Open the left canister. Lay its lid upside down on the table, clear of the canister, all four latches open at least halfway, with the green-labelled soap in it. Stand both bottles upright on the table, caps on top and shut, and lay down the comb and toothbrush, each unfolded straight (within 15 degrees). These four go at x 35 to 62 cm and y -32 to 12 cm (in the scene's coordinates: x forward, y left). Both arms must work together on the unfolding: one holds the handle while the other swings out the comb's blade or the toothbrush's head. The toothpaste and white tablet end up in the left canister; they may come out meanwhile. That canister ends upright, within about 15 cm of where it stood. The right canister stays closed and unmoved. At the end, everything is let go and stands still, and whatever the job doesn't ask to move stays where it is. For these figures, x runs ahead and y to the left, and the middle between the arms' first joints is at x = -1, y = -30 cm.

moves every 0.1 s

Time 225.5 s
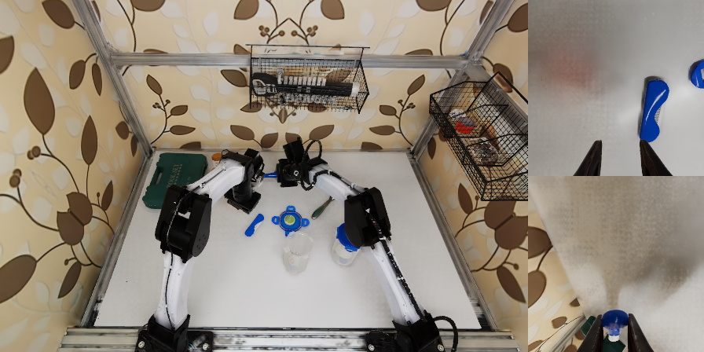C550 R515710429460576552508559419021 L486703383499600505586503449036

R504520494495500497490 L508499488490511501500
R503515495496500497490 L502496489493506501500
R502508496498500498490 L499494488495503501500
R502506497498500497490 L499494490496501501500
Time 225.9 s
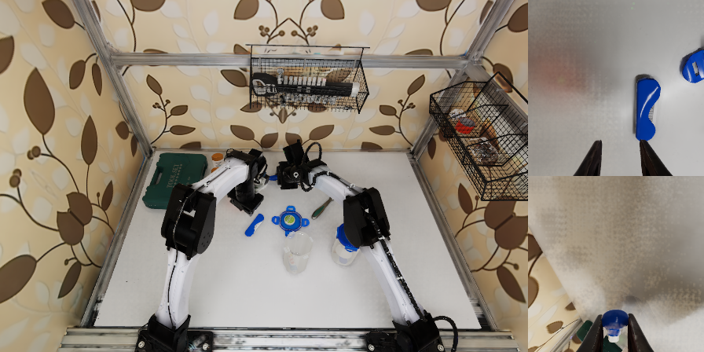C550 R515713428461577550508557418021 L488704383499600501582502443036

R503506497498500497490 L500494491496501501500
R503505497 L500494492497501501500
R503505497 L500495493
R503505497 L500497495
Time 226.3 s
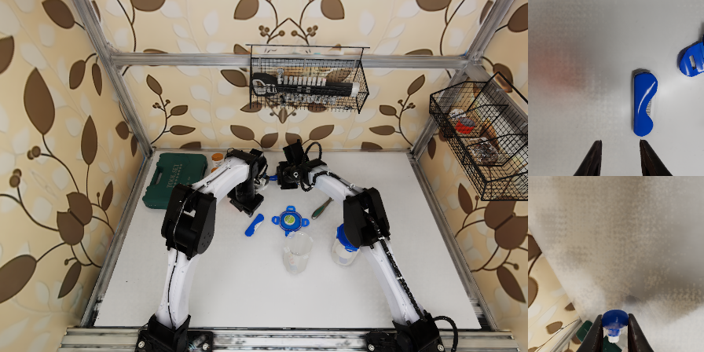C550 R515713428461577550508557418021 L488703381498600499581501442036

R503505498 L500497497
R503505499 L500497499
R503504499 L500497501
R502503499 L501497502
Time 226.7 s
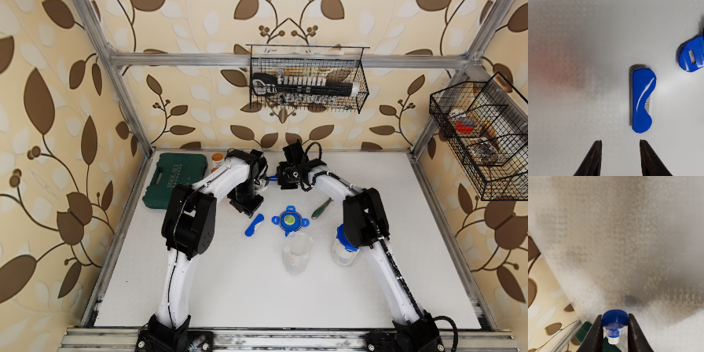C550 R515714428461578549508556418021 L488703380498600498581500442036

R502502499 L501497502
R502502500 L501498502
hold
hold
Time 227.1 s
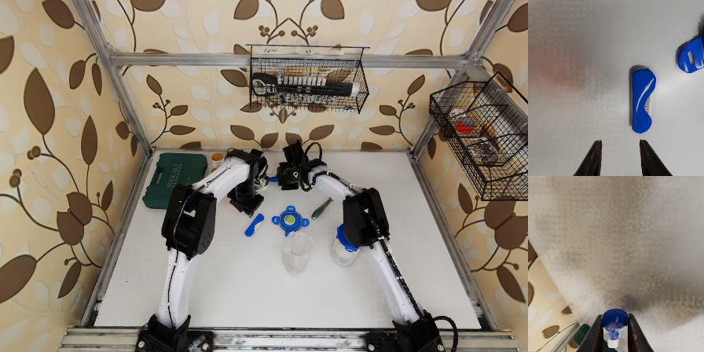C550 R516714428463579549509555417021 L488703380498600498581500442036

hold
R500500500501500500514
R499500500501500501512
R498499500501500502509
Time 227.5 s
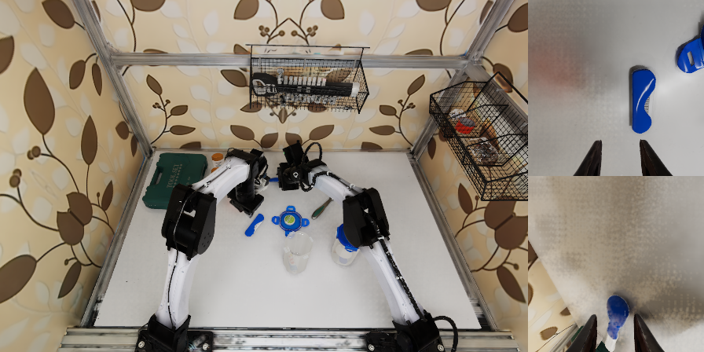C550 R516715428464579549510556418032 L488703380498600498581501442036

R498499499
R498499499
R498499498
R498499497
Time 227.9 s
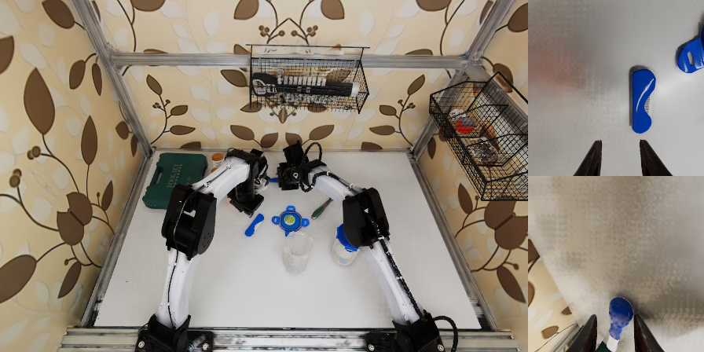C550 R516715429463578550510557418032 L488703380498600498581501442036

R498499497
R499499497
R499499497
R499499497
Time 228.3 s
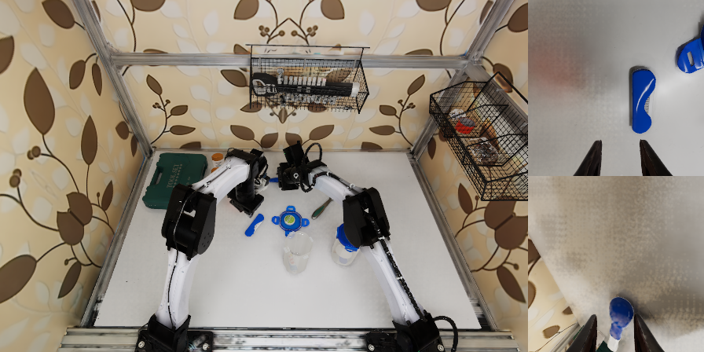C550 R516715429463578551509557419032 L488703380498600498581501442036

R499499497
R501494495498500500500
R503489492
R506479488498498499500
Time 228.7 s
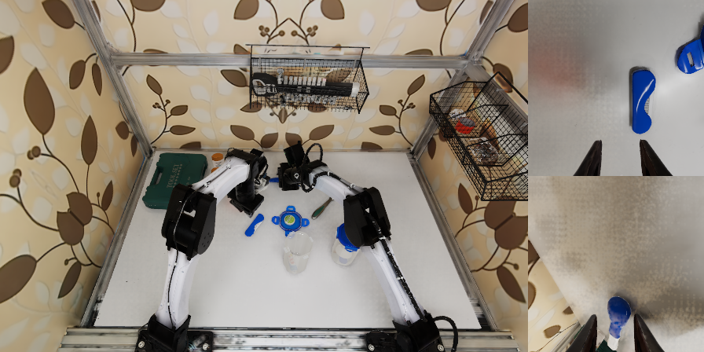C550 R517715427463579549508556417032 L488703380498600498581501442036

R509470484498497499500
R520455486499497499500 L499499499499498500500
R529441490 L499499498499496500500
R536423500506499502500 L519510504499498500500
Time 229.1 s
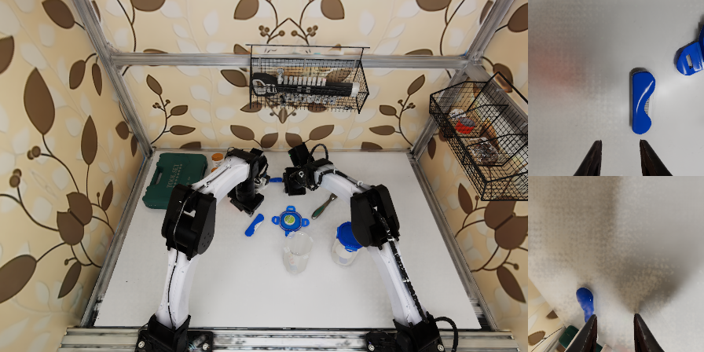C550 R524713418466586538512544411032 L488702381499600499582501442036

R539409510511500504500 L539521510499500500500
R530410516514500505500 L536522509
R520421515515499505500 L520527499495500502500
R507443513513498504500 L498522492493498503500
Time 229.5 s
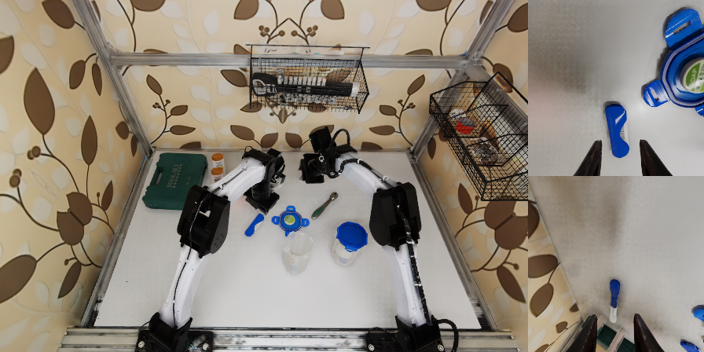C550 R536698420466584542508547412032 L501704384501600503579501439036

R498457511511497503500 L491515496495497503500
R494463510511497503500 L491514497496497503500
R494463512512497503500 L491513497496497503500
R493461514512498503500 L491513497496497502500
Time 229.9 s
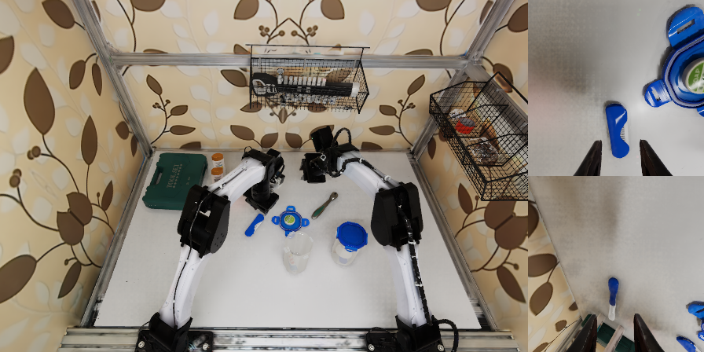C550 R537697419466585541509546412032 L500705384500600502580501440036

R493461514512498503500 L493512496496498502500
R494462514512498504500 L495509496497499502500
R494465512511499503500 L498505496
R495473510509499503500 L500502497
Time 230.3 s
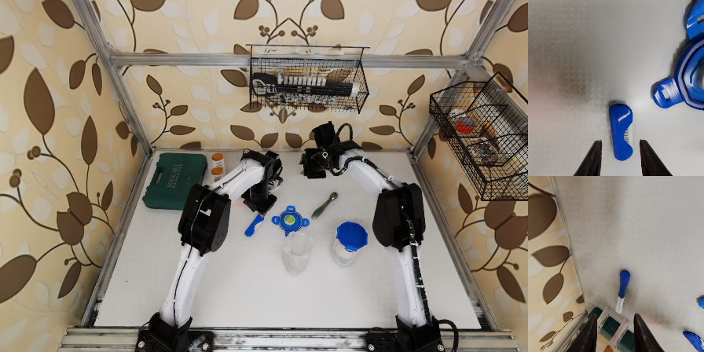C550 R536689421463581547509553416032 L498708383499600499581500442036

R497485507505500502500 L501501498
R498499503
R499507499
R500508498
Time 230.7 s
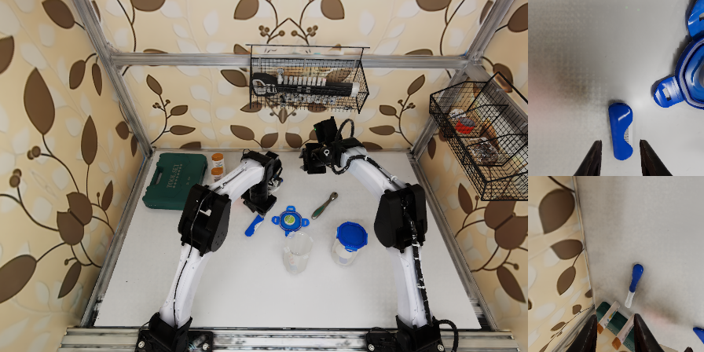C550 R536685423462578550508557418032 L498708383498600498581500442036

R500508498
R500508498
R500508498
R500508498
R500508498
R500507498
R500508498
R500507498 L501505502501498499500
R500506499 L502510504501496499500
R500505500 L502515504501495499500
R500504500 L504516505502495499500
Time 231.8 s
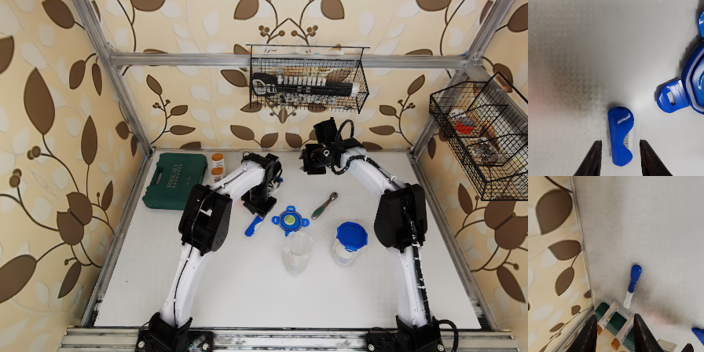C550 R536686422462578550508556418032 L498711383498600497583500444036

R500504500 L503516504502496499500
R500504500 L503514504502496499500
R500504500 L503509505502497499500
R500504500 L503507505
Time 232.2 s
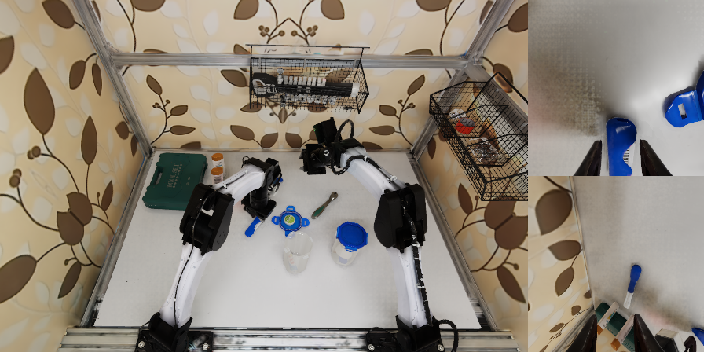C550 R536686422462578549508556418032 L498715382498600497585500447036

R500503500 L503508504
L502508503
L502508503
L502507503
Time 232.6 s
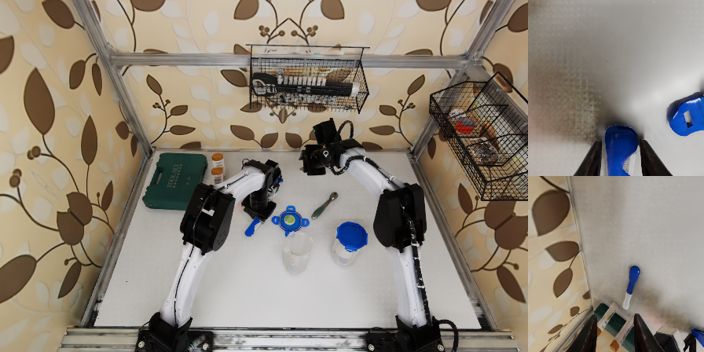C550 R536687422462579549508555417032 L498717382498600497585500448036

L502505504
L502503503
L502502503
L502502503
L502502503
L502502503
L502502503
L502502503
L501502502
L501502502
L501502502
L501502502
L501502502
L501501502
L501501502
L501502502
L501502502
L502502502
L502501502500500500492
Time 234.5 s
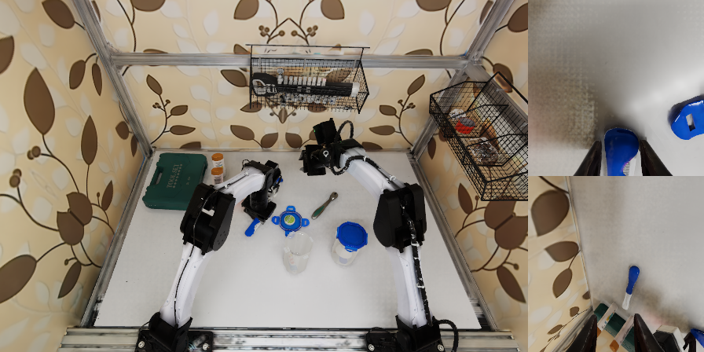C550 R536687422462579549508555417032 L498718382498600497585500448035

L501501502500500500492
L500501502500500500484
L500501501500500500484
L500501500500500501485
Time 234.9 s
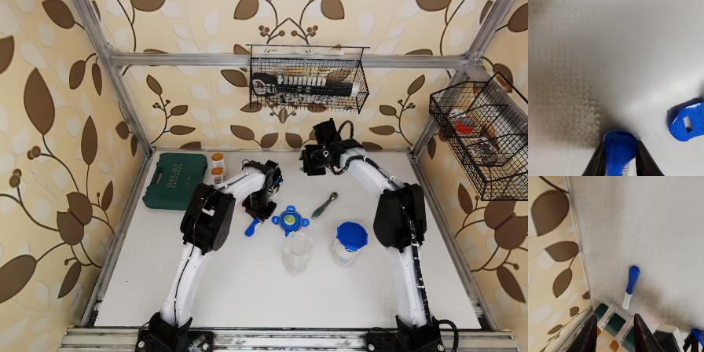C550 R536687422462579549508555417032 L499718383499600498585500448027

L500501500500500501492
L499501501500500501492
L499501501500500501492
hold
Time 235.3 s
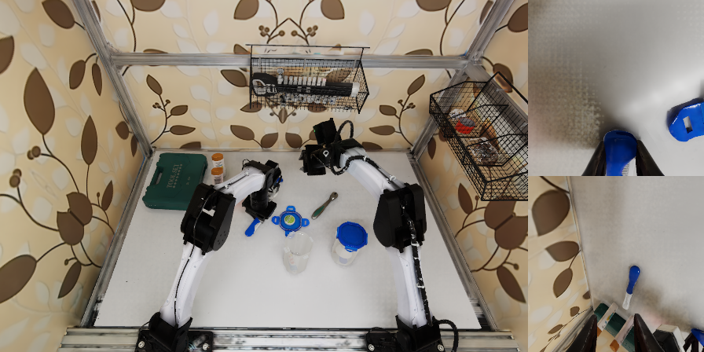C550 R536687422462579549508555417032 L499718383499600498585500448027

hold
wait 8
R495482499510498497500 L498486493496495500490
R491464499520497494500 L497470487493489500490
R486457489526496491500 L498450492494476495490
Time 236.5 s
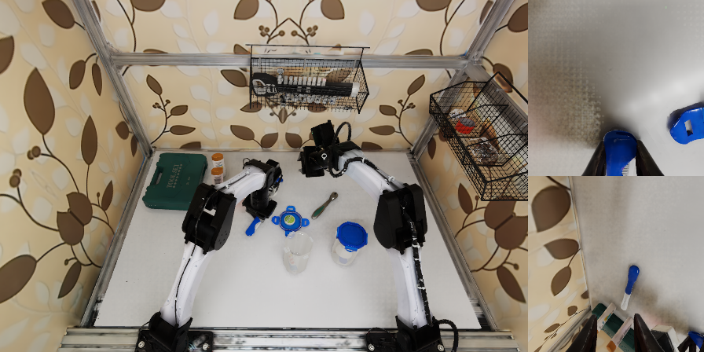C550 R534688422463578550510557419032 L499718383498600497587500451027

R483447482531495491500 L500432497496465490490
R482447478535494490500 L501424502498457485490
R483453478537494490500 L500422504499452481490
R482464476538494488500 L500430504498450479490
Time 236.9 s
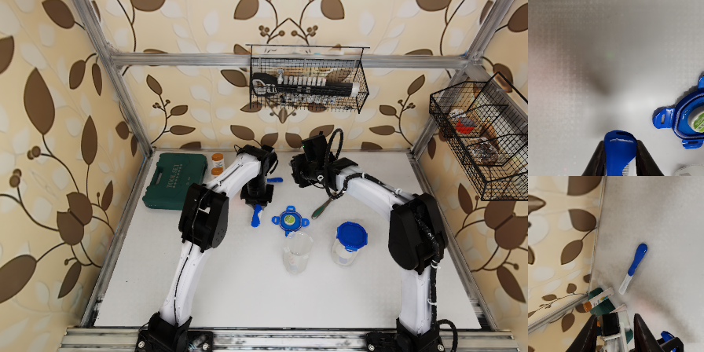C550 R525679409464566566526575439032 L498705388507600498599493491027

R480469473539494487500 L502435505497449477490
R478471472539494487500 L503446502495450476490
R477467472540493488500 L503455500492450476490
R478464476541493489500 L502460499490451476490
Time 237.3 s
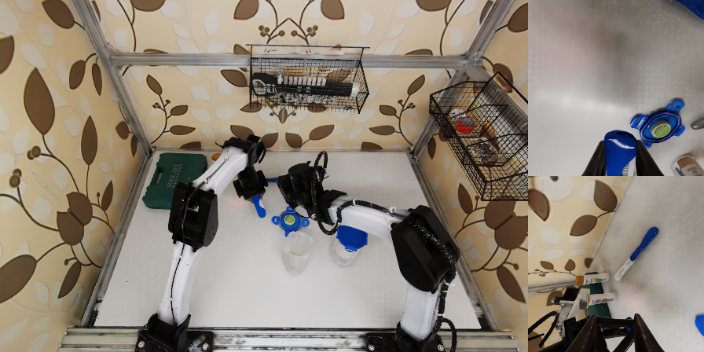C550 R515680396463551578545583467032 L496698391522598501589480540027

R480463477540493489500 L503463500488451475490
R480468479537493490500 L503463499486452475490
R480473479533492490500 L503461498484452475490
R486477490526495493500 L503456498483453475490
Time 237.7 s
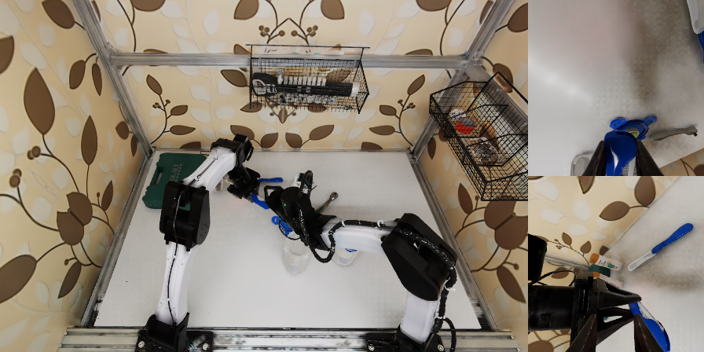C550 R505677387457532584557582498032 L494698393536593501556478580027

R491484500520497494500 L504451499482454475490
R499489512513501497500 L502447501483457476490
R504495517508503498500 L501445502484461476490
R505494515506503499500 L500449499488470480490
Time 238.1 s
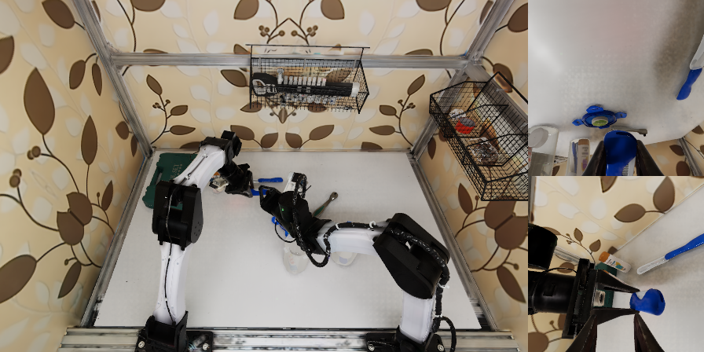C550 R502676387455526585560579508032 L492694397548588504513488598027

R505489511506503501500 L501451496492478483490
R506489509505503501500 L504456492496488487490
R506491507504503501500 L506460490499494489490
R507492507504503501500 L506462490501498490490
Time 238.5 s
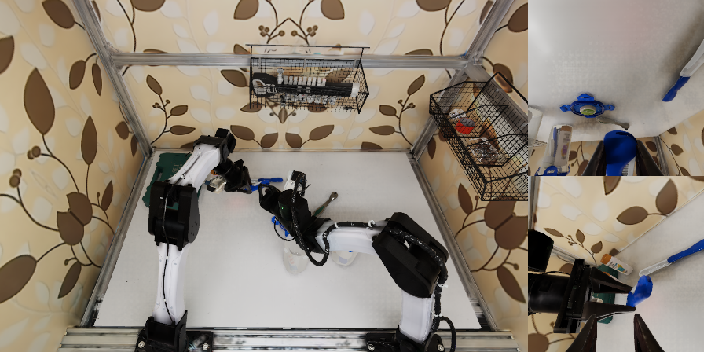C550 R502675388455524586560579509032 L492692398552585506498494600027

R507493507504503501500 L505464490502499491490
R506494506503502501500 L505463490502500492490
R505497504 L504463490503501492490
R502499502 L504465491503501493490
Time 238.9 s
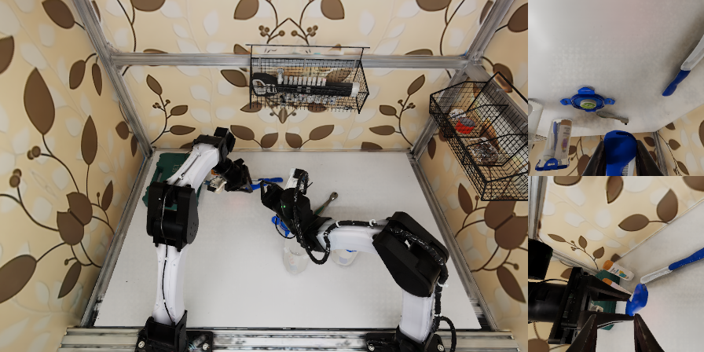C550 R503673390456521587559580511032 L492688397555583507497493600027

L503473492502501495490
R500502499 L502485494500501497490
R500502499 L501497496
R500502499 L500503499
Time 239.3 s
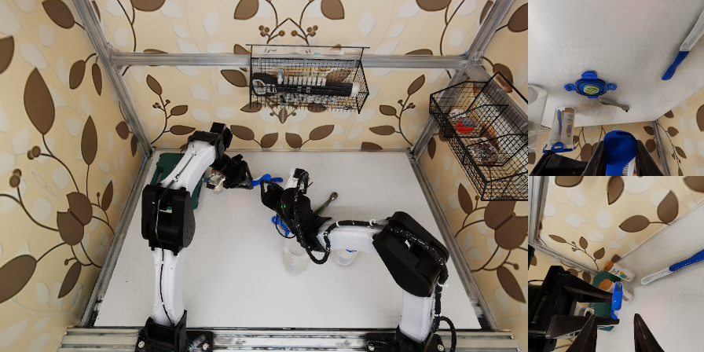C550 R503672390456520588559580511032 L493681395559581508497493600027

R500503499 L500503501
R500502499 L500503502
R500502499 L500503503
R500502499 L499503503
R500502499 L500503503
R500502499 L500503503
R500502499 L500502503
R500502499 L500503502
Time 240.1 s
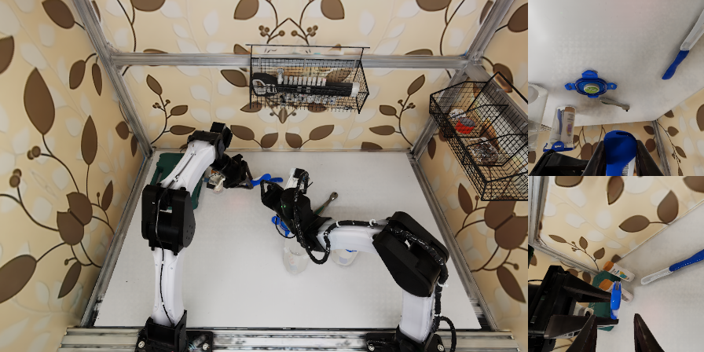C550 R503672390456520588559580511032 L493681395559581508497493600027

R500502499 L499504501
R500502499 L499504500
R500502499 L499503500
R501502500 L499503500
R501502500 L499502500
R500502499 L499502500
R500502499
R500502499 L499502500
hold
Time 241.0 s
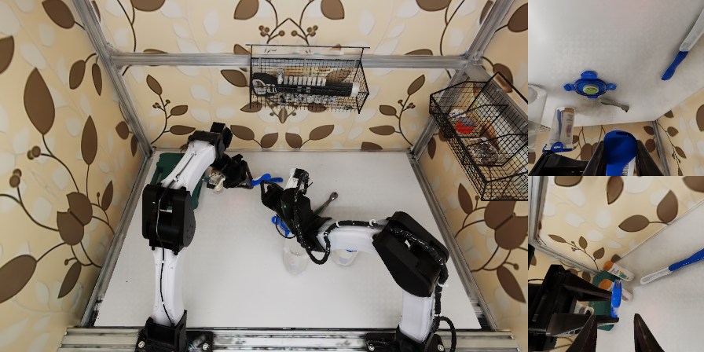C550 R503673390456521588559580511032 L493682396559581508497492600027

hold
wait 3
R500500505
R500500510499501499500
R499500512
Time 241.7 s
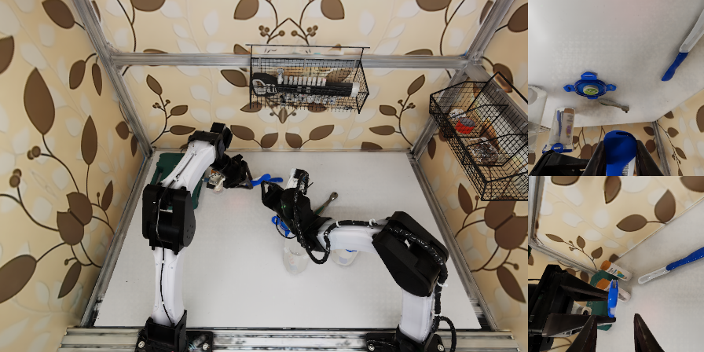C550 R504674391457522588561579509032 L493682396558581508497493600027

R498497512
R496492512
R496489512
R495488514
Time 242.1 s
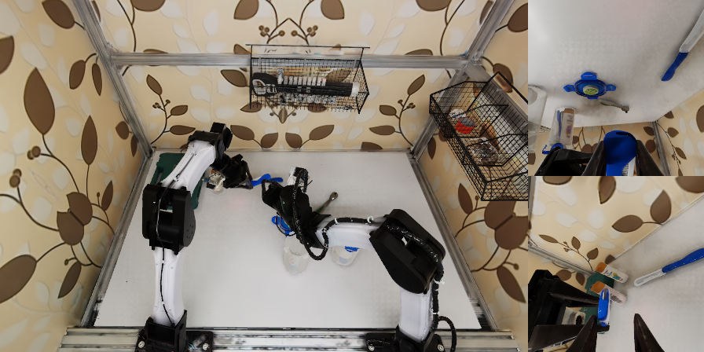C550 R504675393458524588561579508032 L493682396558581508497493600027

R496489514
R496490511
R496491507
R495491504
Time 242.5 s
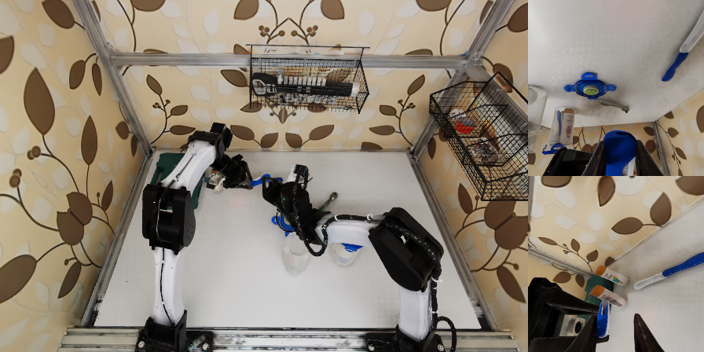C550 R505675395458524588561579507032 L493682396558581508497493600027

R495491504
R495490504
R495490504
R496491504
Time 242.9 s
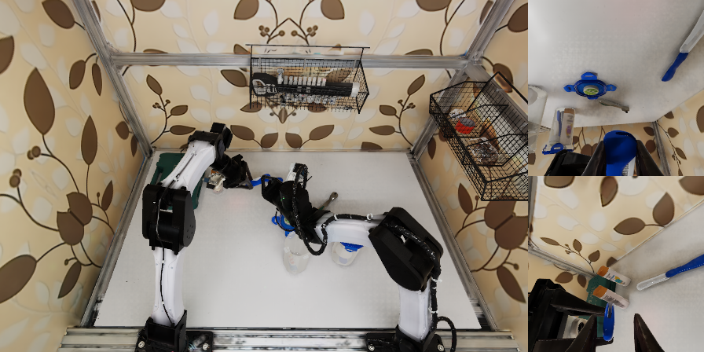C550 R504674396458523588561579508032 L493682396558581508497493600027

R497495502
hold
hold
hold
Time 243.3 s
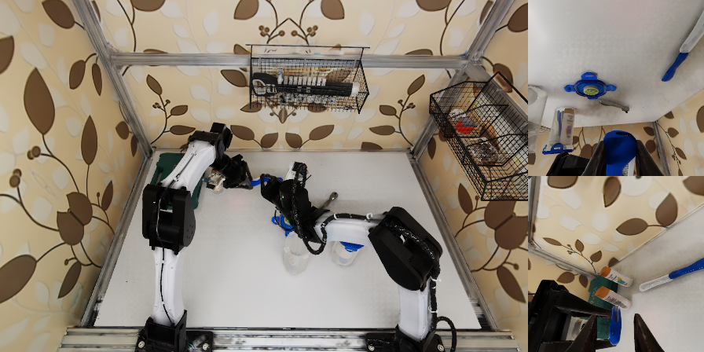C550 R503673396457522588560579509032 L493682396558581508497493600027

hold
hold
R501499501500500501490
R501499501500500501490
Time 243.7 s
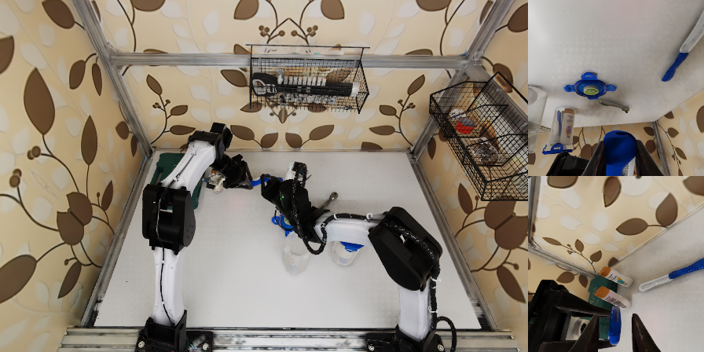C550 R503673396457522588560579509026 L493682396558581508497493600027

R500499500500500501481
R500499500500500501484
R499499500500500501487
R500500500500501501491
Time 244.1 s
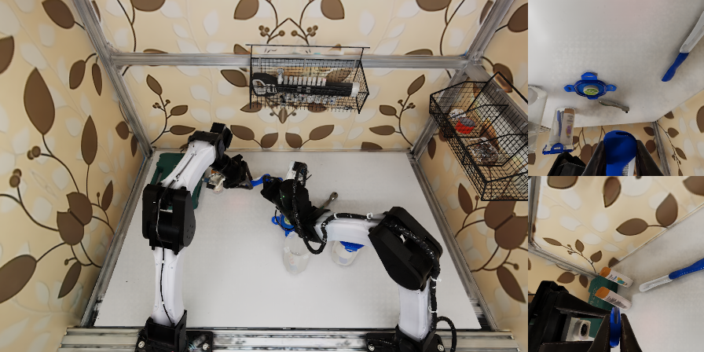C550 R503673396457522588560579509009 L493682396558581508497493600027

R500500500500501500492
R500500500500500500495
hold
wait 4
L500500499500500500514
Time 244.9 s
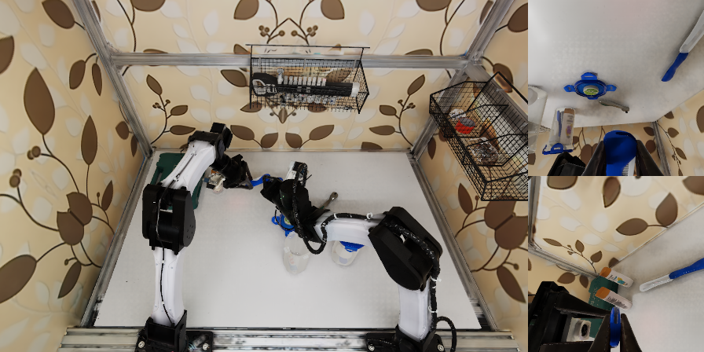C550 R503673396457522588560580509008 L493682396558581508497493600028

L500500500500500500512
L500500500500500500509
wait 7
L500500496499500500500
L499501492497501500500
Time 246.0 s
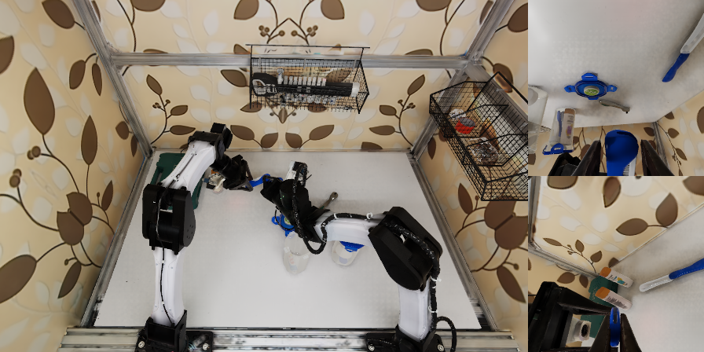C550 R503673396457522588560579509008 L493682395558581507497493600038

R496501497499497501493 L497491495501503499500
R492502494498494501493 L496480499505505497500
R490501492495488503492 L492466506514509493500
R491500491493484505492 L490453511523513489500
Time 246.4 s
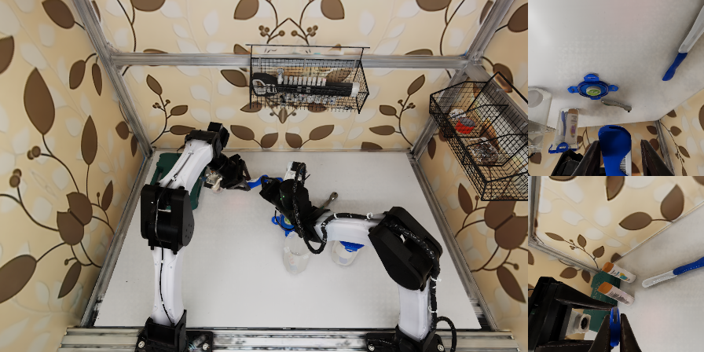C550 R501673395452523584559580511008 L490681395560580507501490600038

R498495492491480508493 L488454508529516485500
R504489493489477511493 L487453504534519483500
R508484492489475513493 L491458499535520482495
R508479489489474514493 L496462501537521481495
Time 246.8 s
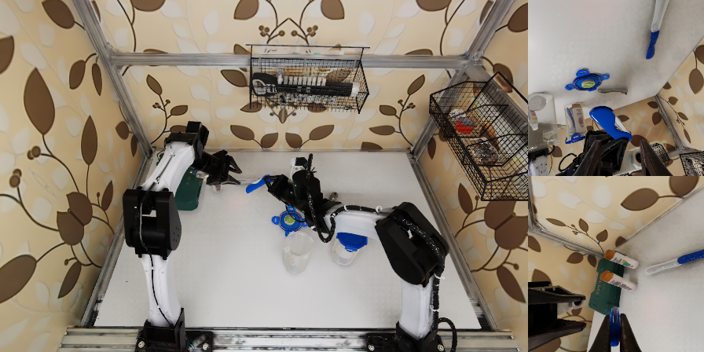C550 R504675397436527572550586512008 L483674396571569516511467594035

R505477485489473514493 L503466502538522481495
R503477483489472514493 L507466502539522481500
R503474484489472514493 L512463502540522481500
R504470486490472515493 L515460501541521481500
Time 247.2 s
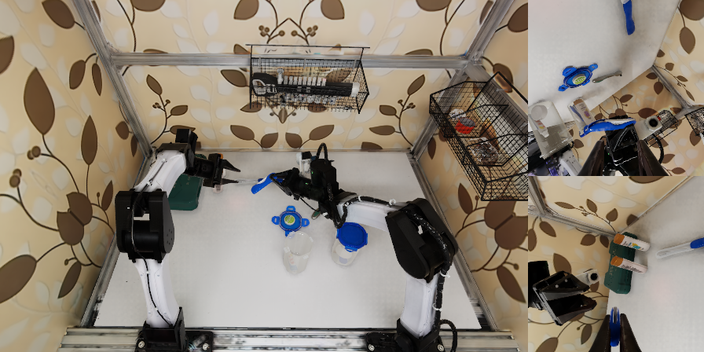C550 R508673397421527555539591512008 L483672396582554518518445581032

R505472487490472515493 L518459501541521480500
R505479487488472514493 L520459501542521480500
R505488487486471513493 L523458502543521480495
R506494487485471511493 L526459502543520481495
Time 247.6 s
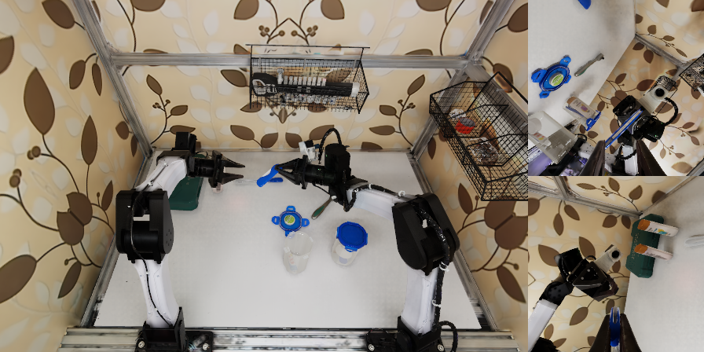C550 R511664398406516531520597512008 L487666397594531517517417553029

R508493487485471511493 L533461500543521481495
R509488488486472512493 L539463498542521481500
R510487491488474511493 L547474493537523482500
R510488495489476510493 L550486489531523484500
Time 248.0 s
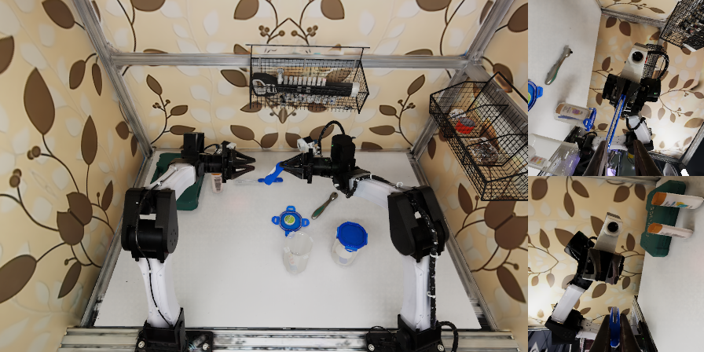C550 R515661399401507508507600504008 L498660398599511508509403521025

R508493497492481507493 L541496489523519488500
R507497498494485505493 L532500489516515491500
R504498495495490503493 L518495491512510493500
R502498494497493502493 L509491493510507495500
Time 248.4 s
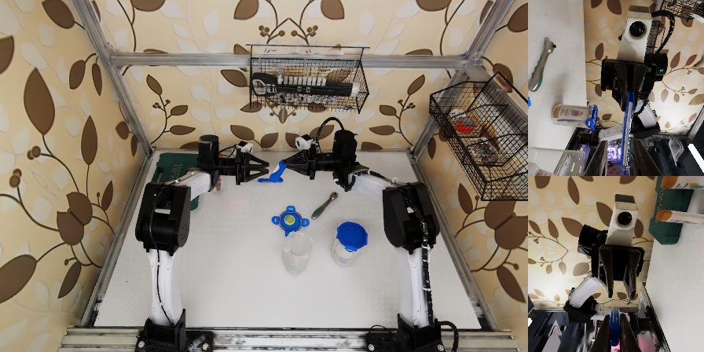C550 R516661400400502496502600500008 L507663397600503497503401510025

R501497494498496501493 L505490493508505497500
R501498496499497501493 L505491493507504498500
R501499497 L505492494506504498500
R501500497 L505492494506504498500
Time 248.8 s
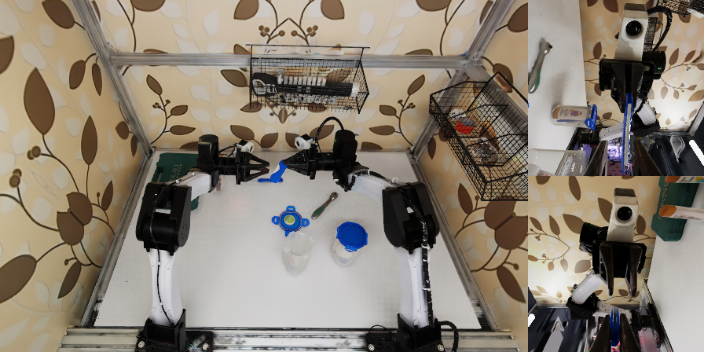C550 R517660399400501494501600500008 L507662396600502496502400507025

R501501498 L504493495505503498500
R501502499 L504495496503502499500
R501502500 L502498497
R500502500
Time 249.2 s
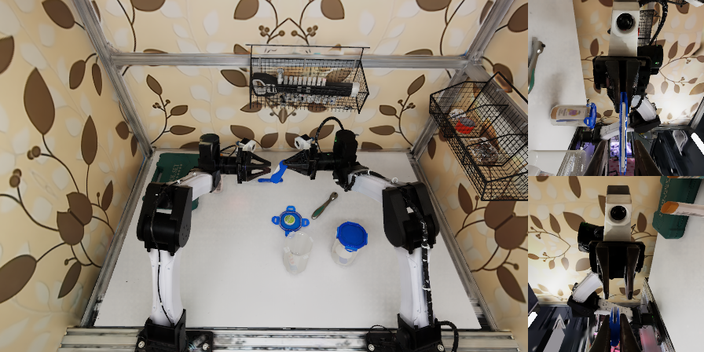C550 R517660398400500493500600499008 L508661395600501493501400503025

R500502501
hold
hold
hold
